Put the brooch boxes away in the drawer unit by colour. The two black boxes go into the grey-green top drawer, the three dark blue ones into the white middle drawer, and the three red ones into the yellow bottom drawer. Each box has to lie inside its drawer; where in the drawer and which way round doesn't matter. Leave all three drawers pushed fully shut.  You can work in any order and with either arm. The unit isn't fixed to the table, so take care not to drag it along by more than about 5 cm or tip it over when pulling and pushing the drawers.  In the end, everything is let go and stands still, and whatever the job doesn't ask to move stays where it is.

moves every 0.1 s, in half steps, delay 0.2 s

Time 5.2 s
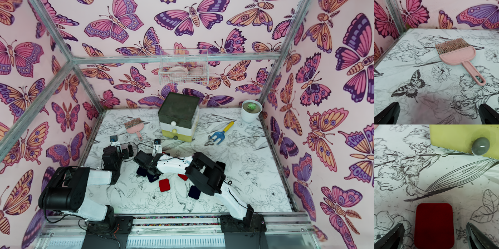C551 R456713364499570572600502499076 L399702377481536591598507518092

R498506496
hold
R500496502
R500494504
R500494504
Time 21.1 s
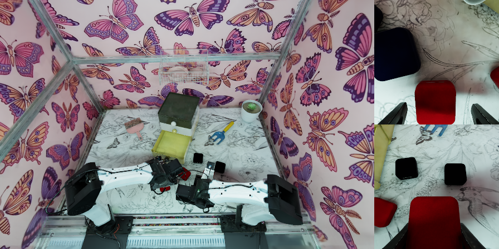C551 R520697325520569569596502471055 L465715327495596526597498525074

L500516504500496498495
L501530508502494496495
L498542504502494498495
L498544500500496500495
L506526503502498498495
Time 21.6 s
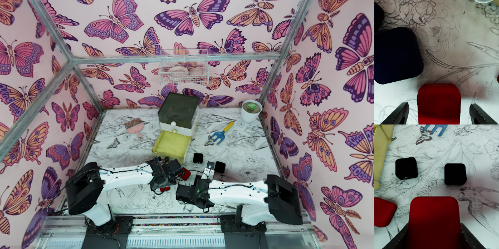C551 R520697325520569569596502471055 L463718327493597525597500526070

L511510505502500496495
L513500507503500494495
L511498507504500496495
L511498505502500496495
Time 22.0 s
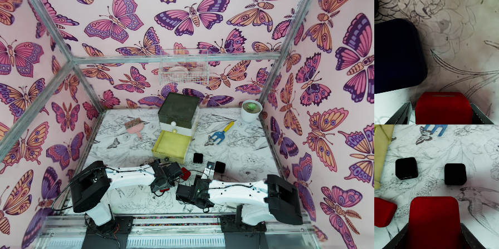C551 R520697325520569569596502471055 L462722327492597524596502527063

L509498505502500496495
L508498503502500496495
L506498503502500498495
L504498502500500498495
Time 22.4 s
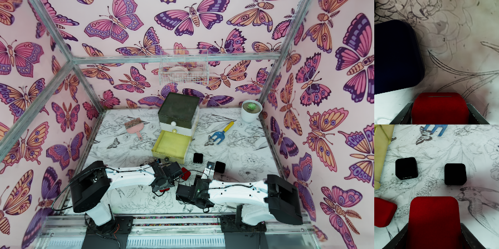C551 R520697325520569569596502471055 L463722327493597525596500527056

L504498502500500498495
L491474493496500504495
L478450484493502511507
L474422487493506511500
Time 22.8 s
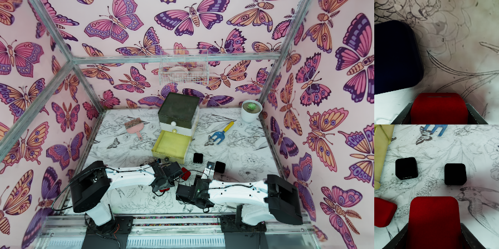C551 R520697325520569569596502471055 L463722327493597525596500527055

L477400495495510507500
L480396498496512502500
R488498517 L471404513496518500500
R474496533 L462414522496524500500
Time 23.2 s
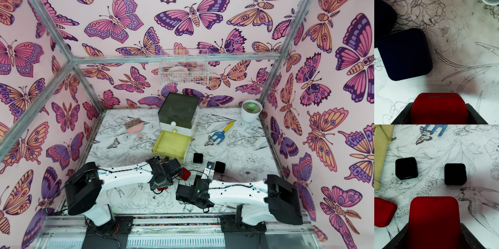C551 R520697325520569569596502471055 L461713327490597524597503526055

R463494545500500504500 L461422527498526498500
R454492558500502504500 L456436535500530496500
R451490566 L453450544499534494500
R446488573500502500500 L448460552501536494500
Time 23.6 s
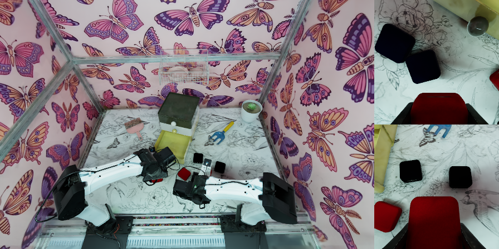C551 R516697329521570569595501470055 L456701333493596525598502520055

R446488575500502500500 L450470556502534496500
R446488575502504500500 L456478557502534496500
R448490574500504500500 L458482559501532494500
R464492552 L477482547503528492500
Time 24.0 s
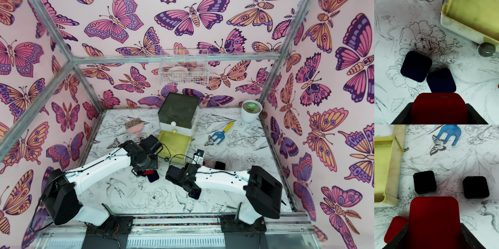C551 R508696340523570568594501467055 L445697342495597525599502510055

R466492554500502500500 L482484552503526492500
R464492558500504500500 L483486560505524493500
R454492572 L472488576505522493500
R468496554500504498500 L481488561505518493500
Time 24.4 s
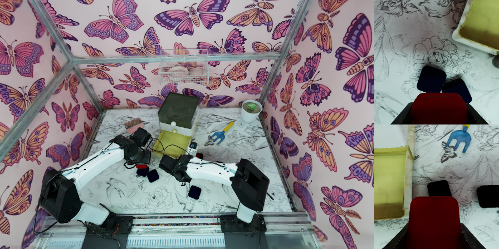C551 R501694349524570567594501465055 L436697349497597525600502502055

R470500552500504498500 L483490562505520493500
R468502558 L483488566505522493500
R458502573500506498500 L471490580505520493500
R474504557 L481490565505516493500
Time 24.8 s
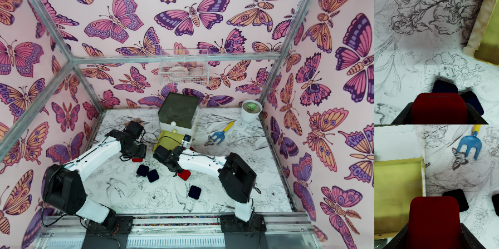C551 R493693359526570567593502463055 L429697359499597524600502497055

R474510555500504498500 L485492562505518493500
R474518557500504498500 L487492566505518493500
R462522573 L477492579505518493500
R475522559500504500500 L483492564505514493500
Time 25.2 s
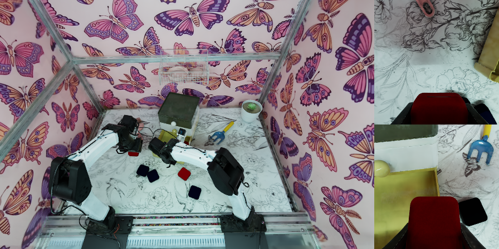C551 R488694368527569567592502460055 L423698367499597524600502494055

R482536552 L487492558505516493500
R486548550500504502500 L489492558505516493500
R482558556 L485492562505514493500
R490566551 L484494554503512494500
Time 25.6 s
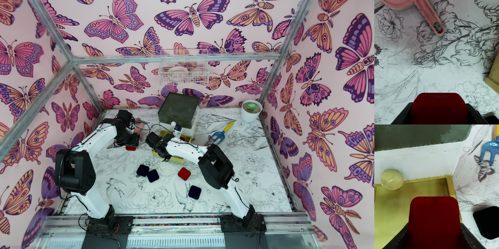C551 R483698376529569566591501459055 L418699376500597524599502490055

R497560541 L493494541503512494500
R497546530505500506500 L500490532503510494500
R497540525505500506500 L503490528503510494500
R502538516 L506490521503508494500
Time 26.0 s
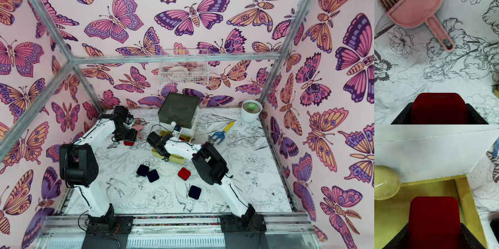C551 R482707382530570565590501457055 L413700384501597525599502488055

R506540513 L508492515503506494500
R511540511 L511492511503506494500
R513540511498500496500 L511492511503506494500
R513540509 L511492511503506494500
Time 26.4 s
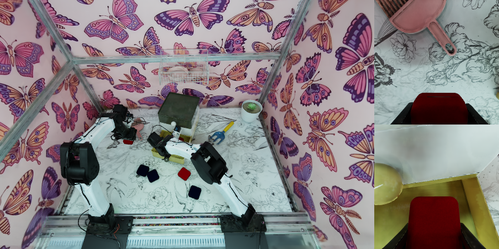C551 R481710384528569567591504458055 L412700386501597525599502486055

R513540509 L511492511503504494500
R513540507 L509492509502504496500
R513534507 L507494507
R511528507 L504498504
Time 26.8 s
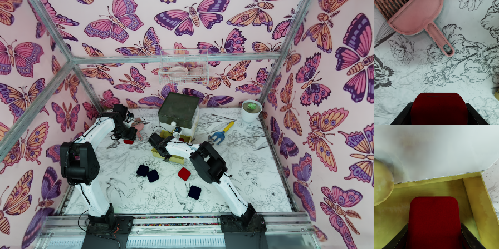C551 R481713385528569566591503458055 L413699386503597526599501485055

R511524505
R511522505
R510522503
R510522503
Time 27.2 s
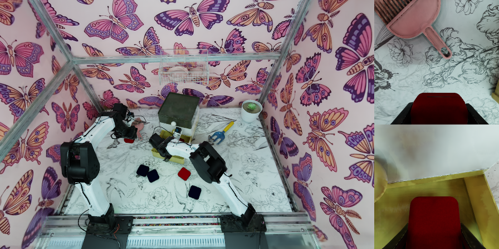C551 R481715385528569566591503458055 L413698387504596526599500484055

R510520503
R506514501
R502504502
hold
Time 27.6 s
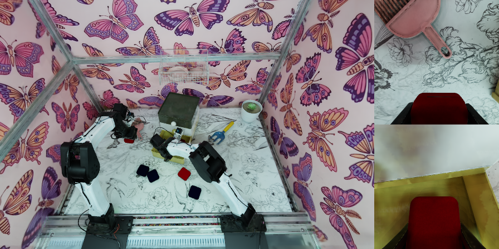C551 R483718386530570565591501458055 L413699387504597526599500484055

hold
hold
hold
R500498498500502498526
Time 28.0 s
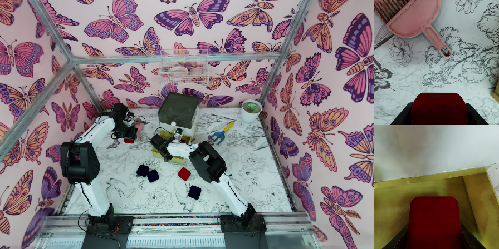C551 R483718386529570566591502458055 L413699387504597526599500484055

R500498498500502498526
R501494494498502498515
R501490494498502496500
R502470484498502496500
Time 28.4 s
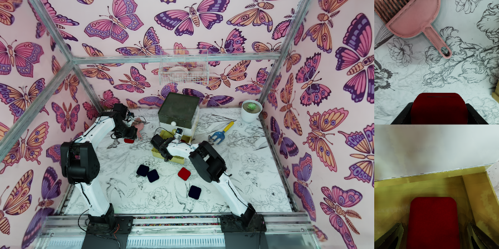C551 R483718386530570565591501458080 L413699387504597526599500484055

R503452473495500494500
R504422461495502494500
R502390449494502497500
R502372433493506505500
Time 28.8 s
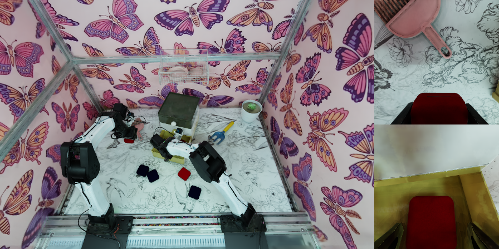C551 R484717384531570564590498457080 L413699387504597526599500484055

R501366421494510515500
R507398407488514521500
R510434398483516524500
R514464410482514520500
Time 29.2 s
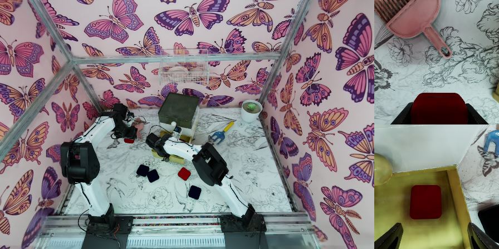C551 R483702374532574559590498456080 L413699387504597526599500484055

R522490407478516519500
R525504404476516519500
R524504407478516519500
R520506407480514522500
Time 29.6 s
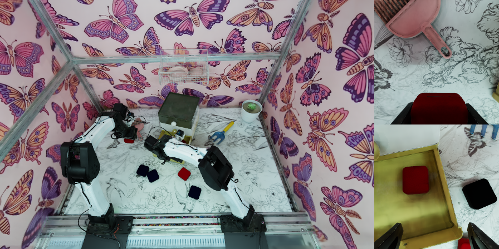C551 R484701363529581551587500451080 L413699387504597526599500484055

R516508414480514522500
R513510422482514522500
R505512439488512521500
R499514454492510519500
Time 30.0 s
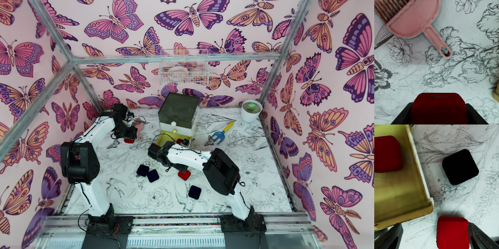C551 R489706350527588539584499445080 L413699387504597526599500484055

R498512462494508517500
R495506470496506517500
R496496478500504514500
R496490484501502512500
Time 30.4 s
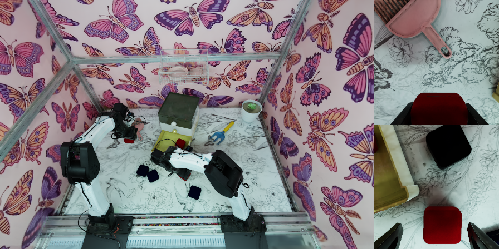C551 R490712343524591532581499442080 L413699387504597526599500484055

R495490489501502508500
R499494488501502506500
R501496488
R504502485
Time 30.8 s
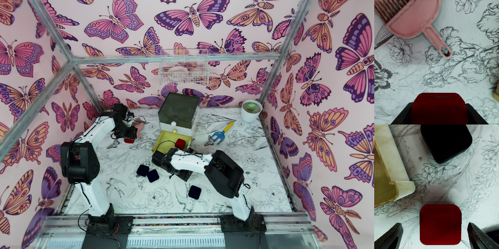C551 R490713342523592532581501441080 L413699387504597526599500484055

R505500487500500502500
R501494488
R499490490
R499488490
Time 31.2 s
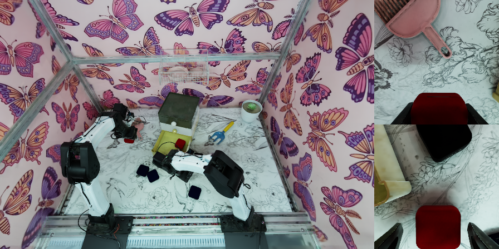C551 R491715342523592532580501441080 L413699387504597526599500484055

R501488490
R501488490
R501488490
R503488492
R503488494
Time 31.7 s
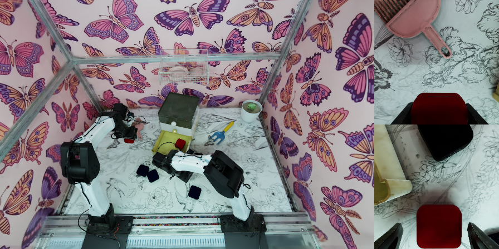C551 R490715341522592532581501441080 L413699387504597526599500484055

R504490496
R502494498
R504500498
R504502498
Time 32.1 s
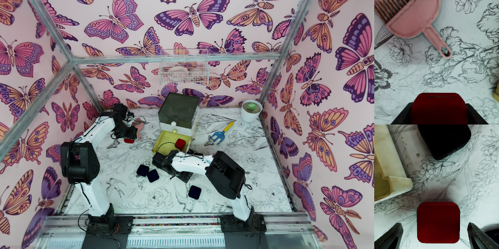C551 R490714341521592533580503441080 L413699387504597526599500484055

hold
hold
hold
hold
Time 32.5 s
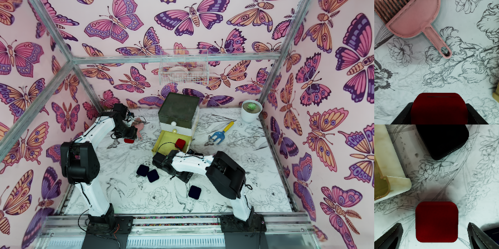C551 R491714340522592532580502441080 L413699387504597526599500484055

R496518502500500502495
R491534505502500504495
R494546503500500502495
R496550502500500500495
R496542502500500500495
R494534505500500498495
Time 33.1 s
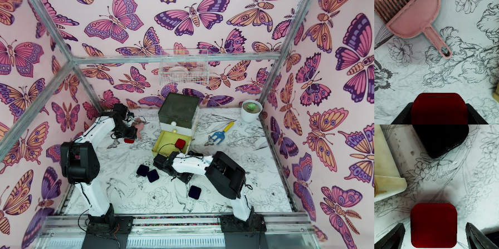C551 R491716340521592532580502441074 L413699387504597526599500484055

R493524505500500500495
R493520505500500500495
R494520505500500498495
R494520505500500498495
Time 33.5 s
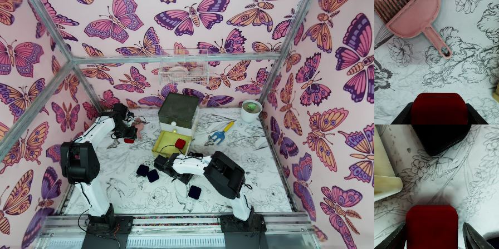C551 R492719340521592532580502441067 L413699387504597526599500484055

R496518504500500498495
R496510504500500500495
R496500504500500502495
R498498502500500500495
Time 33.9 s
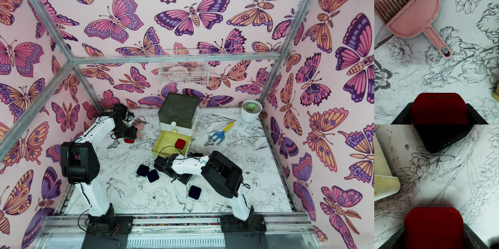C551 R491721340522592532580501441061 L413699387504597526599500484055

R504474500498498498495
R510450497497496494495
R515424506498482496507 L521498488
R520402516500470500500 L541496475502500500500
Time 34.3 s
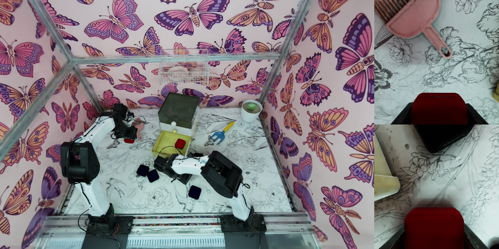C551 R491721340523592531580500441060 L413699387504597526599500484055

R518410516500472502500 L539496475
R520424518502468504500 L550492460502502500500
R522446516502464500500 L551480454
R524456513502462500500 L554476447506500499500
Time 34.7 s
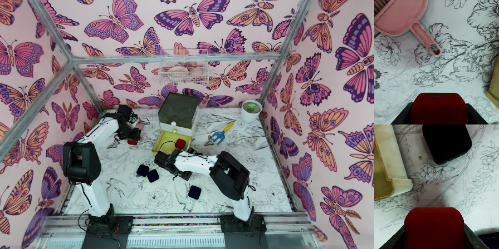C551 R492711342519592534586501450060 L420700385505597524598499482055

R526460513502462502500 L560476445506500499500
R524462513502462504500 L564482444504500500500
R524464513502462504500 L562486441502500502500
R513472511502470504500 L537488457
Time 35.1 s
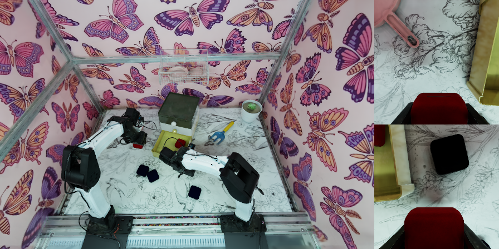C551 R496707343514592536593500464060 L430699377507597524598499478055

R513474511503470506500 L537486457502498502500
R515474510503468506500 L545486455
R523472511503466506500 L554486443502500502500
R515472510505474506500 L541488453
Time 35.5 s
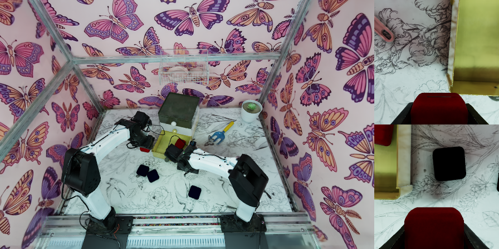C551 R500705345509593536598499480060 L441698371507597524597499476055

R511472511505472506500 L539486457500500502500
R513476511503468506500 L542484461498498502500
R521478510503464506500 L555480455498500504500
R524474513505462506500 L573472467500504504500
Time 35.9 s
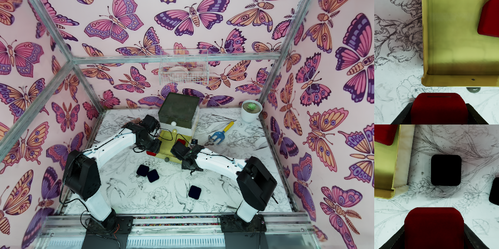C551 R503703346505593537600499490060 L450697365508597524596499472055

R520474514505460506500 L577470485500502504500
R516474514505458507500 L566476498498500504500
R516478512505458507500 L558488513496498504500
R516478512505456507500 L549492527498498504500
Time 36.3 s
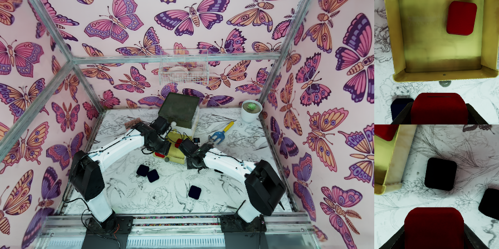C551 R509702348499593536600498508060 L467692362511596525594498466055

R513476511507456507500 L546492535
R516476514507454507500 L542516535502498504500
R520476514507452507500 L538538534502498504500
R514478513507460507500 L525544521
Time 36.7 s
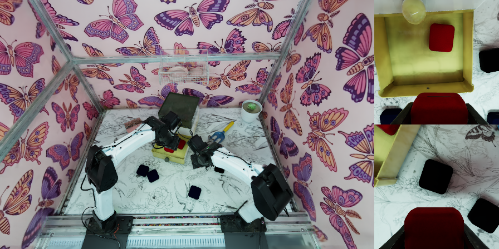C551 R513702349493594534597499523060 L475690368512596526594497466055

R509478511507460507500 L518558520502500502500
R507480509507460507500 L510566517
R509480511507462507500 L508572513506498499500
R513480511507464507500 L503580508
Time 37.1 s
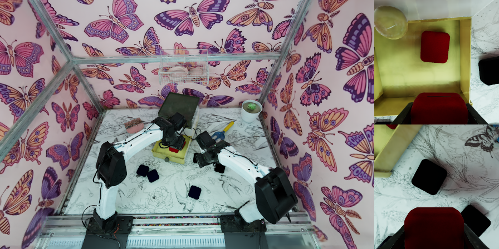C551 R518701351488594531592499539060 L480698371511596525594498466055

R509480509509464509500 L501574508
R507478505507468509500 L501562506
R502478504507470509500 L498550504
R496478502507478507500 L498536502
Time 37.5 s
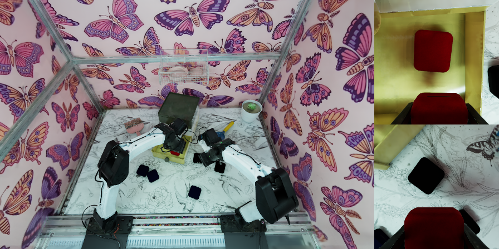C551 R522701352483594529586500551060 L481708372512596525594498466055

R496480502507482507500 L494534501
R496480502507486507500 L492532497498498504500
R498478504507490507500 L489536493497498506500
R498478504507492507500 L487536491497498506500
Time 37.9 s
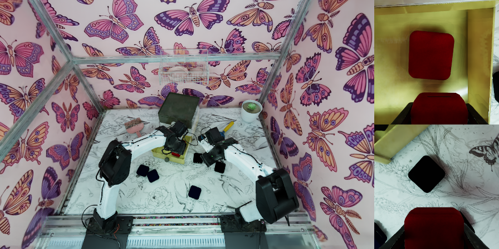C551 R523701353480594527581500559060 L481712373513596527594497465055

R498478504507492507500 L487536489497498506500
R499478506507492509500 L485536490497498506500
R497478506507494509500 L487532491497498506500
R494478505507494509500 L487526491499498506500
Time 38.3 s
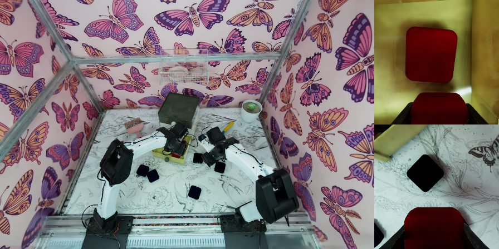C551 R524701353480594527579500561060 L481715372512596526594497466055

R492478503507496507500 L487522491
R492478503507496507500 L487518491
R492478503507496507500 L489516493
R492480503507496507500 L489514493
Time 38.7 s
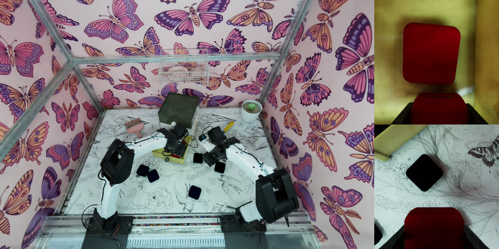C551 R524701353479594527579500562060 L481717372512596525594498466055

R494484505505498506500 L489512493
R496492504 L493508495
R498496504 L496504498
R498496504
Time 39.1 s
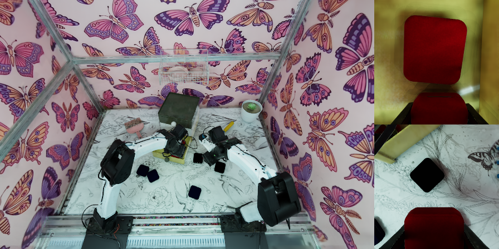C551 R524698353476593528578501563060 L480718371510596525594499466055

R498498504
R498498504
R498498504
R498498504
R498498504
R498498504
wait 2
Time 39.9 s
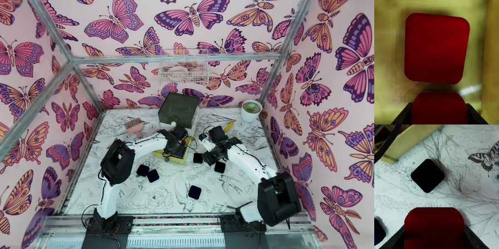C551 R524698353476593529578501563060 L480719371509596525594500466055

hold
hold
R500502500500500500504 L500500498498500500514
L500500498498500500511
L497498494496500502506
